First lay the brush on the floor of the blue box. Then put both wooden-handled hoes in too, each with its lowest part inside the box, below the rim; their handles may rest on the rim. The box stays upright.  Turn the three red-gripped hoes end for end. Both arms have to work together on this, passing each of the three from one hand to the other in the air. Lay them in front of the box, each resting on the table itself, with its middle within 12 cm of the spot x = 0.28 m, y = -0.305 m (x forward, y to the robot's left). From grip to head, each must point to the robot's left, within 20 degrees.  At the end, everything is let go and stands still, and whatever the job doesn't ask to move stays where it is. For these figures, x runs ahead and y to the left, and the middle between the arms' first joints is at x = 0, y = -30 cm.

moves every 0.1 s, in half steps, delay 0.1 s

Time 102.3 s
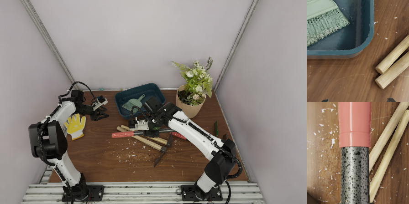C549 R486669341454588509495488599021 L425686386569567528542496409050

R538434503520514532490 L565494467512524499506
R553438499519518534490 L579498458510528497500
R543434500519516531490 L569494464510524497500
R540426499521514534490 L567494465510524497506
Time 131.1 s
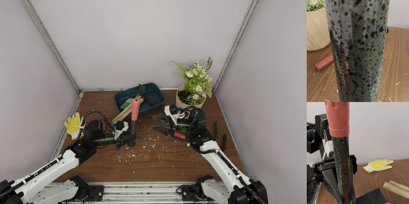C549 R498639338401501511511507599050 L476663336592528527528500404021

R550562496490498462500 L485518487503506530490
R555568490489498460500 L485522487503506533490
R560582486485498458500 L485528487503506536490
R552570485486498465500 L487524487502508532490
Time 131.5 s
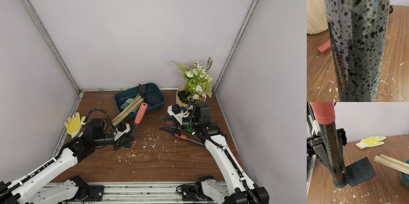C549 R507645341403521516517507598050 L473667336586542528528505404021

R555566483486498463500 L486530485501508534490
R562566482488500459500 L485534484500508538490
R553550487491500466500 L488526484499508531490
R559554487490500465500 L485526484500508533490
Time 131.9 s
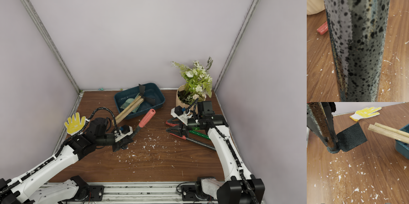C549 R517654342410540518523508597050 L471673335578556527526510404021

R561558488489500460500 L482530484500508536490
R555546493491500466500 L488522484499508531490
R558550493490502465500 L486526485497508532490
R563552494490502462500 L482528486497506535490
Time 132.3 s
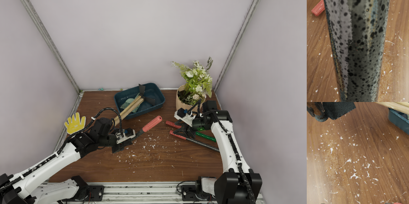C549 R526661343420556519527506596050 L469678334568569527523514404021

R553544497490502467500 L483524485496506531490
R558546500490502465500 L482526484496506534490
R564550501489504460500 L479530483496506536490
R557542498490504467500 L483524485496506531490
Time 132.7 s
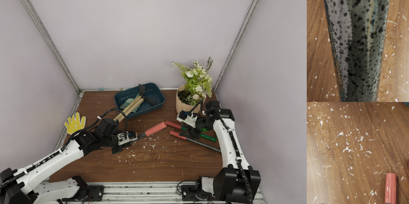C549 R535668344432571520532504595050 L467683334556579526520517404021

R561544500490504465500 L481528485496504534490
R567548501489504463500 L478530484497504538490
R557540501490504467500 L482524484496504534490
R562546502490504465500 L478528484496504536490
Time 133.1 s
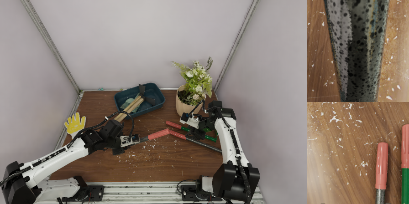C549 R544674345448583520537501593050 L465688333543587525516520403021

R568550505490504462500 L473532485495502539490
R559544504490504467500 L476526486494502535490
R559556504489506466500 L475530484494502538490
R562566502488506461500 L471530485494500541490
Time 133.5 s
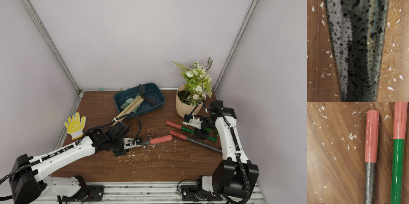C549 R553680346465592519540496592050 L464693332529592525511523403021

R553560499488506469500 L473524485494500535490
R552568502487508464500 L469530483492500539490
R551574506489508460500 L466532483493498543490
R542566502489508466500 L469528483494498538490
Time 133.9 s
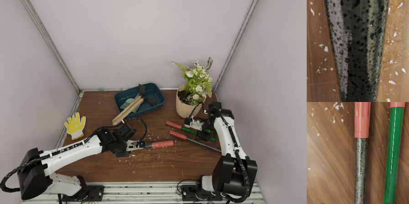C549 R561687347480596517542492591050 L463697332518595525507524403021

R536572504491508469500 L466530483494496541490
R535578509491508469500 L461530482494496541490
R526572505493506475500 L462526484494496538490
R519570505495504484500 L462528484493496533490
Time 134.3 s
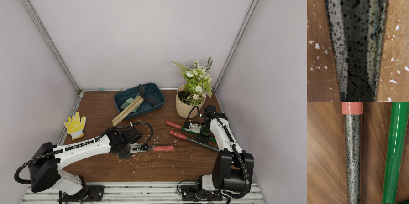C549 R567699348500599513544488589050 L463703332502597525502525403021

R513562507498502491500 L462524484493494531490
R506560505 L464524483494496528490
R504556502 L465522481494496528490
R500538500 L466512483494496522490
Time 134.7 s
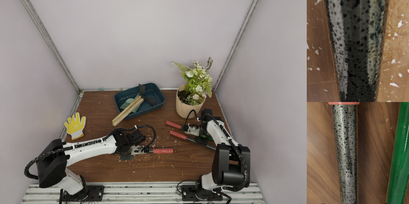C549 R569707349506599513544486589050 L462707331494597524500524403021

R499530498 L468516485495496519490
R498528497 L466518486494496518490
R498532491494500502500 L466524483494496518490
R499532488491500502500 L461528480492496519490
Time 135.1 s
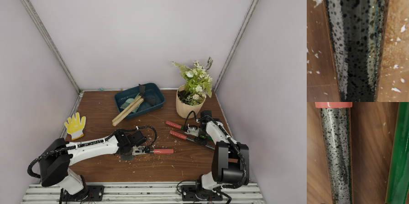C549 R570710350506599515544484588050 L463708332494596525500525403021

R499530488492500503500 L457530478490496520490
R497530487492500503500 L456532476490498520490
R497530487492498503500 L456530476490498520490
R495526487492498503500 L456526476490498520490
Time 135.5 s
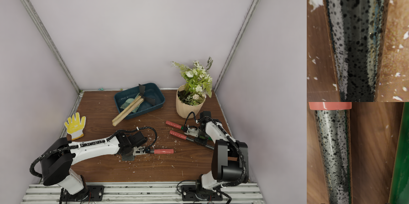C549 R570713351506599515544484588050 L463711332494596526501526403021

R495520487492498503500 L456520476490498520490
R496518485492498503500 L457516478490498520490
R495516484491498502500 L456514476490498523490
R495516484491498502500 L456514476490498523490
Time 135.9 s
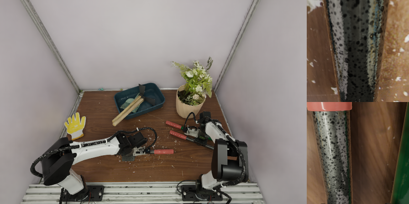C549 R570714351506599515544484588050 L463712332495596526501526404021

R496514485491498502500 L455514474490498523490
R497510490494500502500 L459510476490498520490
R497504492 L463506478492498516490
R497502492 L471504482493498513490
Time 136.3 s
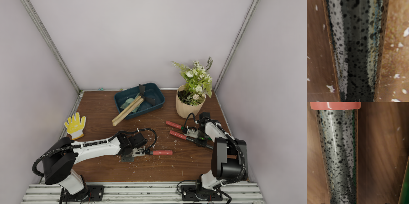C549 R570715350506599512544486588050 L461713331490596525500525403021

R496500495 L480502488495498509490
R498500497 L488500491497500505490
L495500497
hold
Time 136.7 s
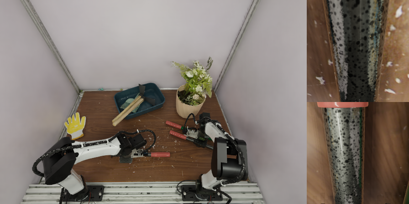C549 R569716349506599511545487589050 L458714330486596522500522403021

hold
hold
R500498503500500500460 L500500500500500500519
R501498502500500500460 L500500500500500500519
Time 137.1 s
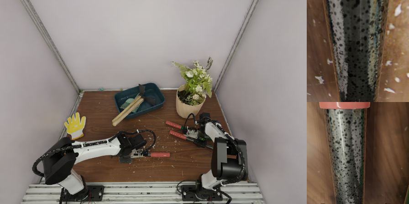C549 R569716349505599511545488589040 L458714330485596522500522403022

R501498502500500500470 L500500500500500500516
R501498504502500499480
R501498504502500499480 L503500498
R501498504502500499480 L503500498
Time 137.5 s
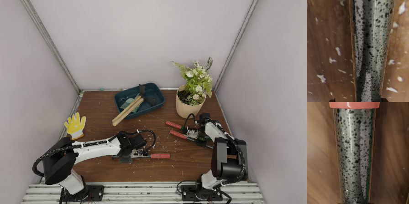C549 R569716348505599510545488589021 L458714330485596523500523403039

R502484506507500499490 L505490496499500496500
R502468506512500499490 L505478496501500492500
R502442506520500497490 L505462496506500488500
R501416507532500495490 L505448494508500484500
R503396510529500495490 L505446494505502481500
R503394508519500495490 L499450493501502482500
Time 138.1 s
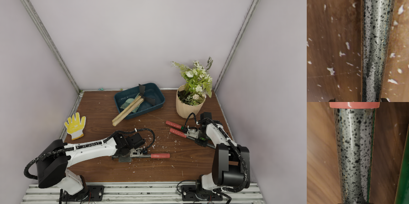C549 R569709348505598518544482588021 L459708330491596527501527404039

R503410508509500495490 L499464493499502486500
R492408509509498505490 L499468493492508481500
R480402503511496514490 L502468496487510474500
R480420503511496514490 L502476499488510479500
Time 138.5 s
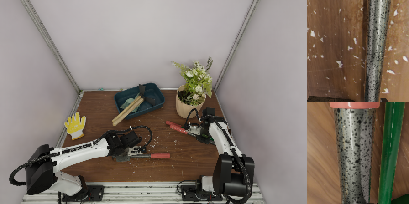C549 R568698348503598519544481588021 L459701330501596528503528404039

R464420500514492525490 L506476498486514475500
R452424497516490533490 L510478497483518472500
R432422495517486545490 L511470501483520465506
R419418497521484550490 L517462502484522460506
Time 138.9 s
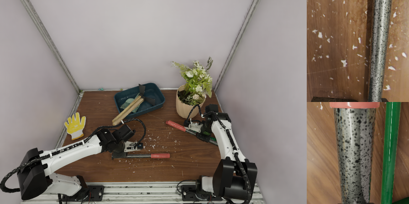C549 R562689347490597520545487588021 L458697331512597523504522403040

R409422497523482553490 L521458501482524458500
R402428495523482556490 L526458500481526456500
R398430496524482557490 L528452503483526455500
R395430496526482559490 L532444505486526453500
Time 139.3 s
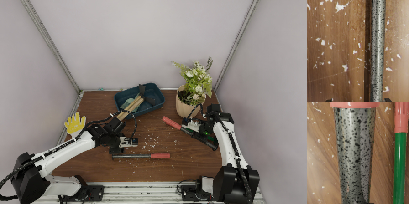C549 R551682345466591523543493590021 L458694333529595513502513401044

R391434494522482561490 L532442505487526451505
R390436492521484562490 L531444504486528450505
R389434495522484564490 L530446502485528451500
R391430497523484566490 L530448502485528451500
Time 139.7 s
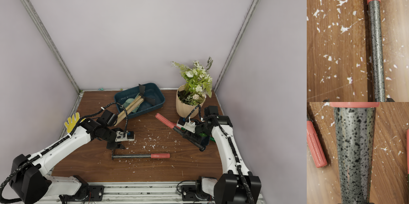C549 R537677342442578523537499593021 L459687336548588505497507400049

R392424498525484567490 L530446502485526451500
R392420498525484567490 L530444502485526451500
R392416498526484569490 L528442503483524450500
R395410498527484570490 L527442502483524450500
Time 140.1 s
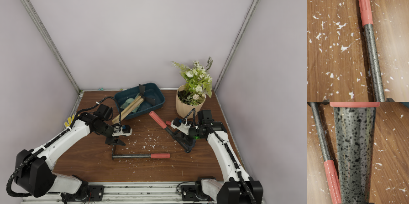C549 R523674339423560522531506595021 L461682338563577494490500401049

R396404500528484572490 L524442502485524448506
R399398500530484571490 L524440499485522448506
R399390500533482571490 L524438502484522447505
R400380499535482574490 L524436499484520447500
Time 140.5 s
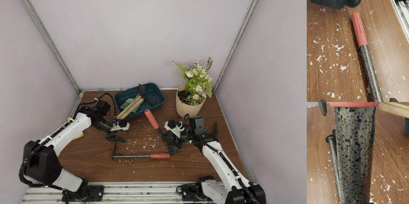C549 R508672337410538519526512596021 L463676340575563482481495402055

R402372498539482576490 L526438500484518447500
R397370492542480579490 L526440497484518447500
R394372484540480580490 L531446494481516446500
R417380481540484570490 L523456494485510458500
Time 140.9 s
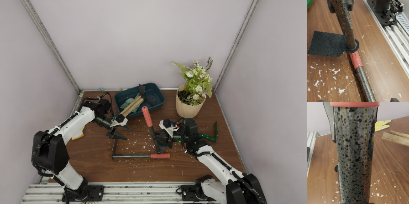C549 R496668338403518516519516597021 L467671341584546470471492405056

R416372477542486574490 L524460492485508458500
R440376478543492565490 L542468485491504466500
R461380482542496556490 L559480482492502473500
R485388484538500546490 L550486483494500479500
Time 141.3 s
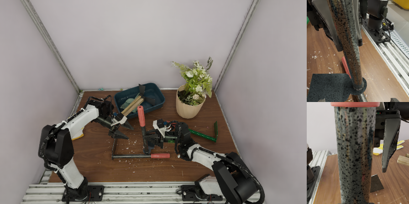C549 R485666336400501509509517598021 L471669340587533464465491407056

R503398490537504537490 L547484486495498484500
R509410493533506530490 L542480495498496484500
R511426494531506524490 L541484494497496487500
R509436495526506520490 L539484492497498487500
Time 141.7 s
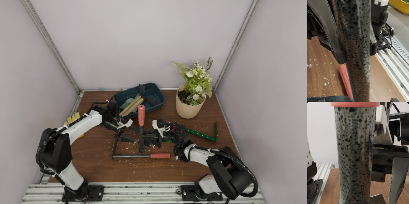C549 R483660335401491507506513599021 L478671337588531464465491407056

R509440495525506519490 L530482497497498487500
R508444497524506517490 L524482499499498488500
R508450494522504516490 L520482497499500488500
R507456492520504512490 L519484492500502490500
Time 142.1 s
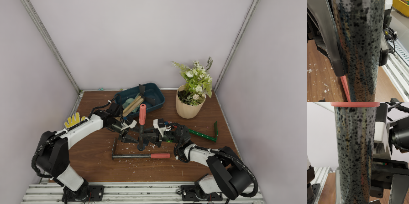C549 R483657336401488509507510599021 L482671336589530465466490406056

R504464492516502510490 L518486491500502490500
R502476493512500506490 L518488491500502490500
R500490497505500503490 L514488492501502492500
L511486494503502490500
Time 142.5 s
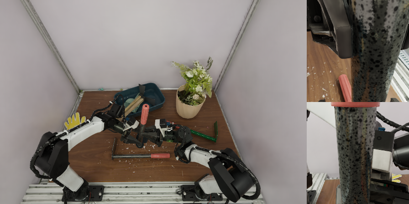C549 R484652335402482508508503600021 L485672335589528464466489407056

L505484496504502492500
R500504503 L501486494502502493500
R500504503 L501486494502502493500
R500504503 L501486494502502493500
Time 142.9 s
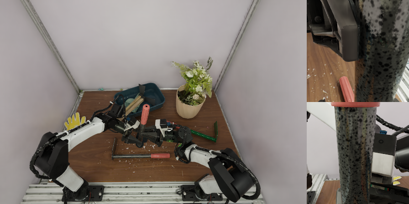C549 R484652334402481508508502600021 L486672335589528465466490406056

R500504503 L501488494502502493500
R500504503 L501492494501502494500
R498504501 L499494496
R500504503 L499496496
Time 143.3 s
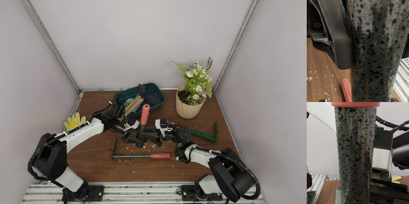C549 R484652334402481508508502600021 L486671335590527465466492406056

R500504503 L500496497
R498504501
R498504501
R500504503
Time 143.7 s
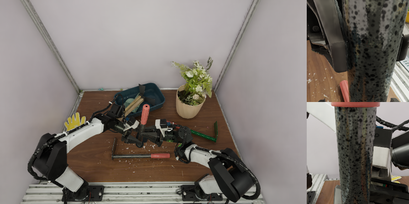C549 R484652334402481508508502600021 L486670334590526465465492407056

R500504503
R498504501 L500502500500500500460
R498504501 L500500500500500500460
R498504501 L500502500500500500462
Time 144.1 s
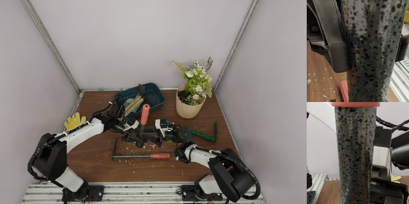C549 R484652335402481509509502600021 L486670334590525464465492407030

R498504497 L500502503501498502478
R498504497 L500502503501498502479
R498504497 L500502503501498502479
R498502497502498499530
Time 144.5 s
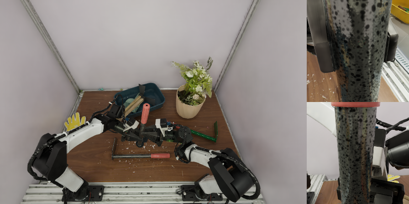C549 R484652335402481510509503600021 L486670334590525464465492407021

R498502497502498499530
R498502497502498499524
R498512501496498495500 L501490502
R498516501494498495500 L502486499502504493490
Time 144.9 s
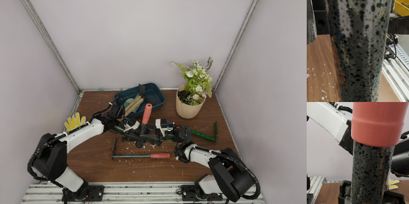C549 R484650335402479508509499600049 L486672334590528466467489406021

R500516503494500495500 L502486499502504493490
R522520503492500496500 L498490501505502496490
R546522500492500496500 L495496504507502502490
R570528499491504482500 L492504506511498514490
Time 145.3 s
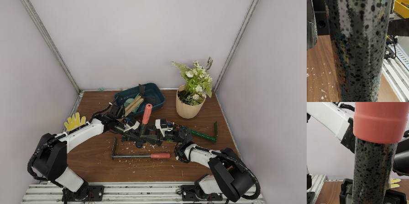C549 R485651335402481508508500600049 L485672334589528465467489406021

R584526490489504470500 L489512509514494525490
R585526489491504459500 L485520514519490534490
R582548494483504450500 L483524514520488542490
R575574512471504444500 L481522512523488546490
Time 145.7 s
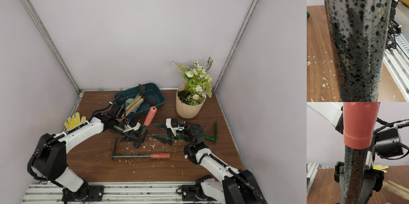C549 R499650336401492515515496599049 L484675335586540469471488405021

R576590517464504441500 L481518512524488544490
R583596519465506439500 L478518514526488546490
R589594517466506437500 L478520517524486547490
R594592513470506435500 L478522520524486547490
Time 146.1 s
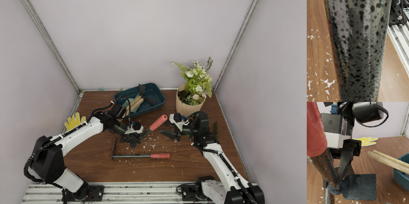C549 R509656343404516522522499598049 L481679335576560477477491403021

R597592508470506432500 L475520520524484547490
R595590502470504432500 L473520521524482547490
R588586492471502437500 L473516524524482547490
R580578488472502441500 L475514527524482547490
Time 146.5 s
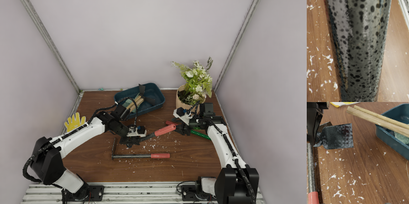C549 R523665352415546526529500596049 L479685335561578485483495402021

R579568497476504443500 L475514530525480549490
R580560508480506445500 L473518531525480549490
R582558514480510445500 L471526531524478550490
R585556518478512446500 L469532532522478551490
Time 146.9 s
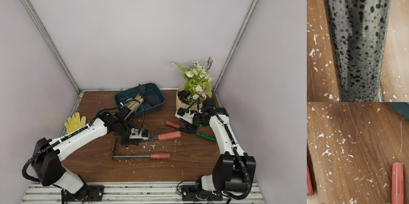C549 R534674355433570524532498595049 L477686336544590496487502401021

R586556519478512446500 L469534535523476553490
R587554521480512445500 L469530535525476554490
R587554521480514445500 L469528535526476553490
R587556521480514445500 L467524536528478552490
